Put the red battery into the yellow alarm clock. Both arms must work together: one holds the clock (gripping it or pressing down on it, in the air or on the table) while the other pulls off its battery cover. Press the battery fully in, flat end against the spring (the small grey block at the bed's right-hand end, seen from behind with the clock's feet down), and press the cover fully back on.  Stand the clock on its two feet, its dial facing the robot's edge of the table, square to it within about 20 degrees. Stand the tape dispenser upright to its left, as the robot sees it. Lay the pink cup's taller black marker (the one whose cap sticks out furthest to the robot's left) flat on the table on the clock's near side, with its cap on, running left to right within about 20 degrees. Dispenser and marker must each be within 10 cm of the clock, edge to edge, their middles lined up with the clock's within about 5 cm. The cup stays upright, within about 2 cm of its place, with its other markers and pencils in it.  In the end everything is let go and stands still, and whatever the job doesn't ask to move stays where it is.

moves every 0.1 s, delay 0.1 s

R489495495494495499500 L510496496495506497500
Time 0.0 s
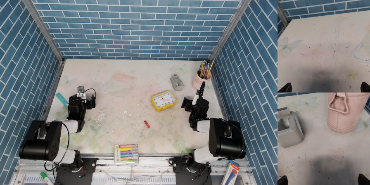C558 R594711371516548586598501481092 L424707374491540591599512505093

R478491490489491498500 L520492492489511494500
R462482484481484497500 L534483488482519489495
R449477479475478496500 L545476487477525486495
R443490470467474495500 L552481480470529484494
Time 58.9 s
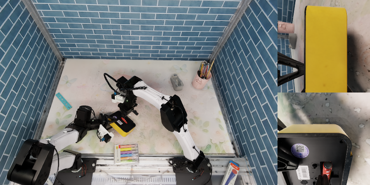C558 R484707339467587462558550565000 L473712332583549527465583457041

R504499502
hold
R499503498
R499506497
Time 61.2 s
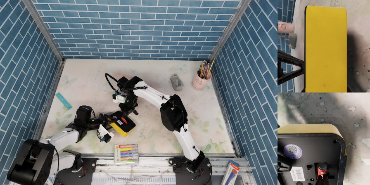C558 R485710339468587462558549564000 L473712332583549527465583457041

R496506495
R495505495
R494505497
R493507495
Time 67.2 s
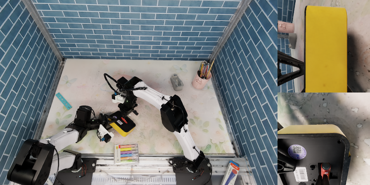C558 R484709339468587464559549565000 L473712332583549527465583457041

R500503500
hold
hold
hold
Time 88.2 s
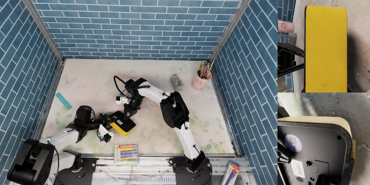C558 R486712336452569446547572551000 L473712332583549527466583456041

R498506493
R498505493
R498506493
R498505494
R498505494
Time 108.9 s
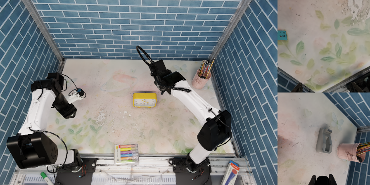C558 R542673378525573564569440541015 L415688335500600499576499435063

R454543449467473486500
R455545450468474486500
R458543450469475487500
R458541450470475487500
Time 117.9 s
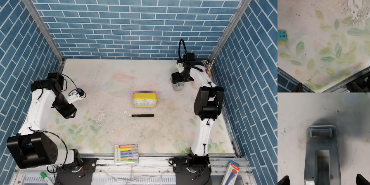C558 R576710407494594533598499518085 L415688335500600499576499435063

R498531502495499500500
R498531502496499500500
R498529502496499500500
R498527502497499500500
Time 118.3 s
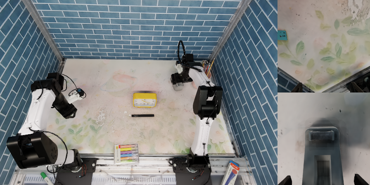C558 R576714408494594532598499518082 L415688335500600499576499435063

R498525501496499500500
R499524500496499500500
R499523499496499500500
R499521499496499500500
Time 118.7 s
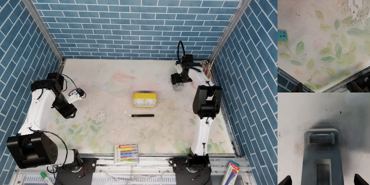C558 R576715408494594533598499518082 L415688335500600499576499435063

R499520499496499500500
R499521498496499500500
R499518498496499500460
R499510499498499500460
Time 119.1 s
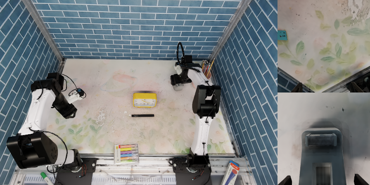C558 R576720408494595530598500518063 L415688335500600499576499435063

R499502500500499500460
R499501501500499500460
R499501501500499500460
R499501501500499500460
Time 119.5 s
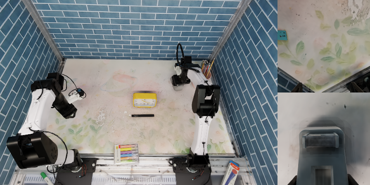C558 R576720408494595529598500518060 L415688335500600499576499435063

hold
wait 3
R500491497
R500481494
R500466491
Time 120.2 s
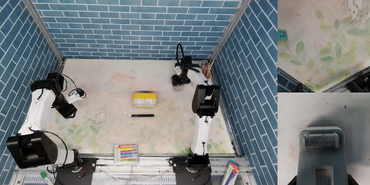C558 R576720408494595529598500519060 L415688335500600499576499435063

R500452487502500500490
R497432488506500501490
R495414492512500501490
R492397495517499501490
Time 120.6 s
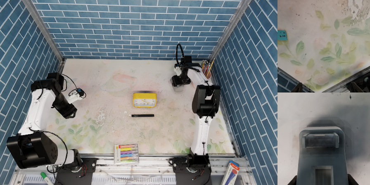C558 R575716403494597524598501521060 L415688335500600499576499435063

R490387500522499501490
R481390498522497502490
R472399494521495503490
R460418486517492503490
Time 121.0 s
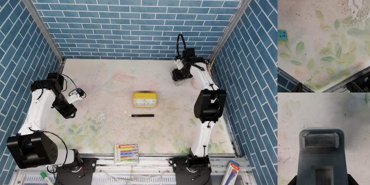C558 R569693403491592537596498526060 L415688335500600499576499435063

R450433480515490503490
R445447477513489503490
R444457475512489504490
R445462478511490504490
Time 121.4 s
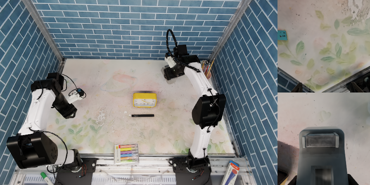C558 R549685396484591539591498541060 L415688335500600499576499435063

R447463481512491505490
R447461484513491506490
R447460483514492507490
R446458484514492507490
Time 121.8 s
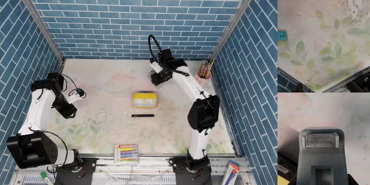C558 R529687389478591535583498556060 L415688335500600499576499435063

R445457484514492508490
R445457485513492508490
R446458487513492509490
R445458489513493509490
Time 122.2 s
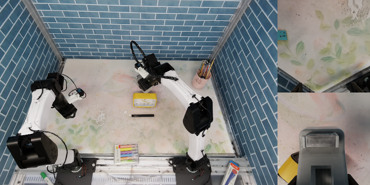C558 R510686380471590533573498569060 L415688335500600499576499435063

R443461492512493509490
R441467493511493509490
R442474492509492508490
R446486491506493505490
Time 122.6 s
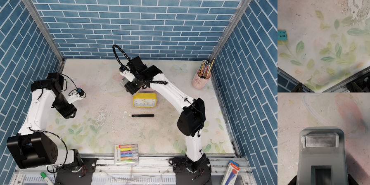C558 R490683373463587532561497579060 L415688335500600499576499435063

R449494492504494503490
R460509494501496499490
R471522496498497496490
R485532500495500492490
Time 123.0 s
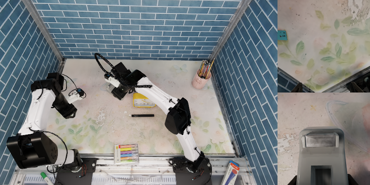C558 R473693368462589525552498585060 L415688335500600499576499435063

R493536503494501491490
R497532504495502492490
R499528502496502493490
R499516502499502496490
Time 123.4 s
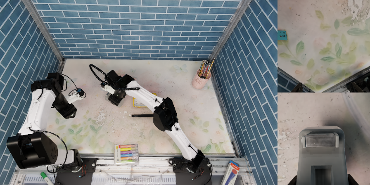C558 R471714367474596513551502586060 L415688335500600499576499435063

R499507504502502500490
R499497506504502502490
R499496509505503503490
R499499509505503503490
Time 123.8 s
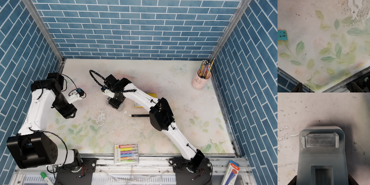C558 R471719366476597511550503587060 L415688335500600499576499435063

R499502508505503503490
R499502509505503503490
R499501509504503502490
R499501509504503502490
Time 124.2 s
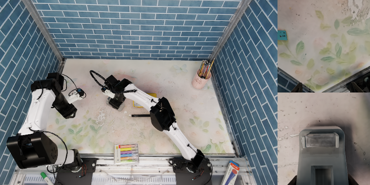C558 R471720366475596512550502587060 L415688335500600499576499435063

R498500509504503502490
R498500509504503502528
R499500509504503502528
R499500509504503502525
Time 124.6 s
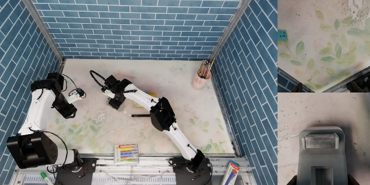C558 R470720367474596513550502587086 L415688335500600499576499435063

R502497505502503500500
R504494503
R504493502
R504493501
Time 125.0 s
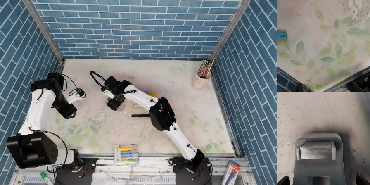C558 R469721368473595515551501586087 L415688335500600499576499435063

R503494500
R502494500
R502494500
R501493500
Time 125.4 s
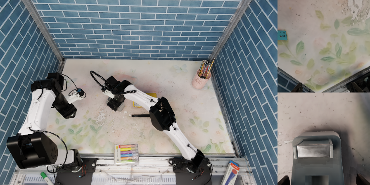C558 R470722368474596515552501586087 L415688335500600499576499435063

R499493500
R499494500
R498494501
R499495501
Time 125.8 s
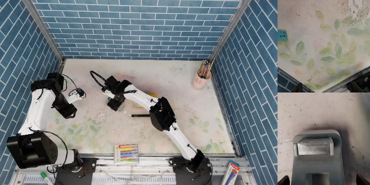C558 R470721367475596514552501586087 L415688335500600499576499435063

R499495501
R499495501
R499495501
R499496501
R499497501
hold
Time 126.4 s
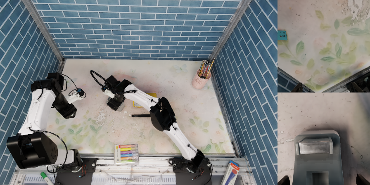C558 R470720368474595515552501586087 L415688335500600499576499435063

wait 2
R503490498
R506479497
R510466494
R512459492501499501500
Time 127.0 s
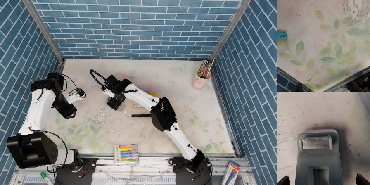C558 R471716367474595516552500586087 L415688335500600499576499435063

R515454487503499504500
R519453483505499506500
R520461482505500506500
R514466487506500507500
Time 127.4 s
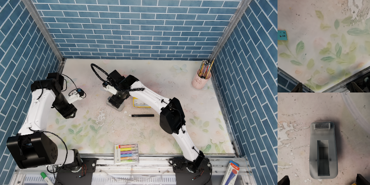C558 R477697362468593520552499586087 L415688335500600499576499435063

R505485495504500505500
R501503499
R498515501
R499519500
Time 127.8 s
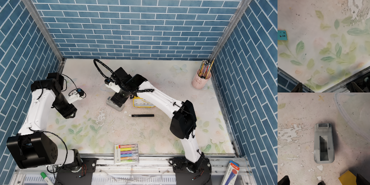C558 R478689361462589525552497586087 L415688335500600499576499435063

R500519500498500497500
R500516500
R499514500
R499513500
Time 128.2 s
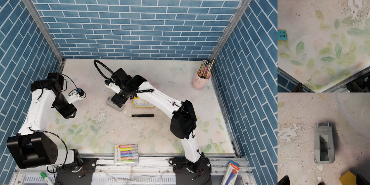C558 R478690361463589525552497586087 L415688335500600499576499435063

R500512500
R501508500
R501502500
hold
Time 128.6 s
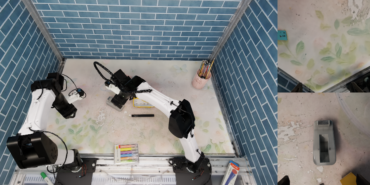C558 R478694361465591524552498586087 L415688335500600499576499435063

R500498500
R500498500
R500498500
R500498500
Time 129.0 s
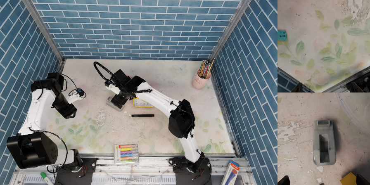C558 R478694361465591524552498586087 L415688335500600499576499435063

R500498500
R500498500
R500498500
hold
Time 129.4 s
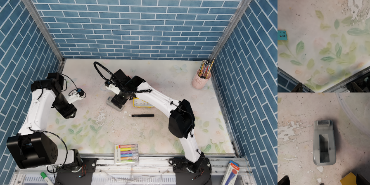C558 R478694361465591524552498586087 L415688335500600499576499435063

hold
hold
hold
hold
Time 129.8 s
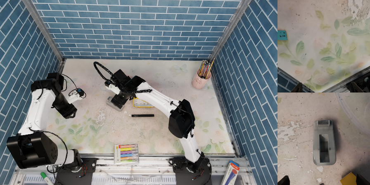C558 R478694361465591524552498586087 L415688335500600499576499435063

hold
hold
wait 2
R500498500
done
